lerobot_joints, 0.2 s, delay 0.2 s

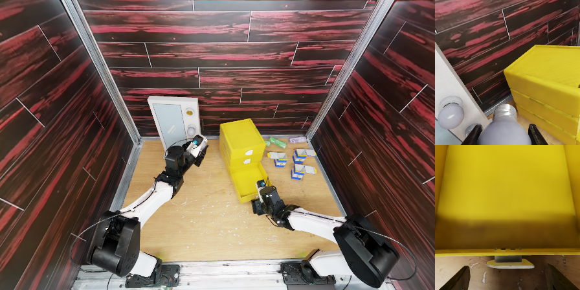R joints 32 82 28 3 13 13, 293 -159 42, 62 15 -77, 25 -97 2, 68. L joints -19 87 56 24 10 18, 450 118 285, 87 -49 -12, -50 -82 -29, 41. Camera -76 60 882, 66 -2 -75, -2 -100 1
{"right_j1.pos": 32.0, "right_j2.pos": 82.3, "right_j3.pos": 28.5, "right_j4.pos": 2.6, "right_j5.pos": 12.5, "right_j6.pos": 12.8, "right_grip.pos": 78, "left_j1.pos": -18.8, "left_j2.pos": 87.3, "left_j3.pos": 56.1, "left_j4.pos": 24.0, "left_j5.pos": 10.3, "left_j6.pos": 18.3, "left_grip.pos": 48}

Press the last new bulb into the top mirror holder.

{"right_j1.pos": 31.5, "right_j2.pos": 82.8, "right_j3.pos": 29.6, "right_j4.pos": 3.0, "right_j5.pos": 11.2, "right_j6.pos": 12.8, "right_grip.pos": 77, "left_j1.pos": -15.4, "left_j2.pos": 88.9, "left_j3.pos": 64.0, "left_j4.pos": 20.6, "left_j5.pos": 3.8, "left_j6.pos": 19.1, "left_grip.pos": 39}
